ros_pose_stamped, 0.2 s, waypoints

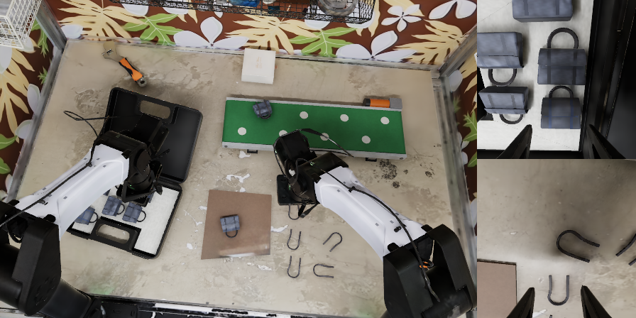R 312 -130 48, 14 0 -99, 13 -99 2, 47. L 291 232 52, 0 10 -100, 98 -21 -2, 55. Camera 62 -3 875, 37 2 -93, 8 -100 1
right_pose: {position: {x: 0.3123, y: -0.1298, z: 0.0476}, orientation: {x: 0.995, y: 0.064, z: 0.072, w: 0.003}}
right_gripper: {position: 0.0467}
left_pose: {position: {x: 0.2913, y: 0.2316, z: 0.0517}, orientation: {x: -0.778, y: -0.626, z: -0.033, w: 0.038}}
left_gripper: {position: 0.0545}

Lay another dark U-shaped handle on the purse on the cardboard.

right_pose: {position: {x: 0.2936, y: -0.1338, z: 0.0421}, orientation: {x: 0.997, y: 0.043, z: 0.068, w: 0.000}}
right_gripper: {position: 0.0464}
left_pose: {position: {x: 0.2911, y: 0.2316, z: 0.0536}, orientation: {x: -0.775, y: -0.630, z: -0.036, w: 0.035}}
left_gripper: {position: 0.0543}
